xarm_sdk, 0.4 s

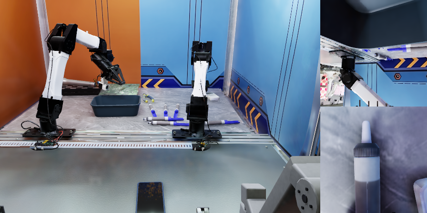R 548 -388 15, 34 -1 -94, -1 -100 1, 35. L 290 44 162, -32 -71 -63, 92 -40 -2, 24. Camera -976 -165 491, 94 1 -34, 1 -100 0
right.set_servo_cartesian([548.2, -388.4, 14.9, 179.4, -19.7, -0.2])
right.set_gripper_position(326)
left.set_servo_cartesian([289.7, 43.5, 161.7, -178.5, 51.1, 67.5])
left.set_gripper_position(218)

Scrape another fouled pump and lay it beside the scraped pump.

right.set_servo_cartesian([544.7, -386.8, 54.1, 179.4, -19.7, 0.1])
right.set_gripper_position(333)
left.set_servo_cartesian([289.4, 43.7, 161.7, -178.4, 51.1, 67.6])
left.set_gripper_position(0)
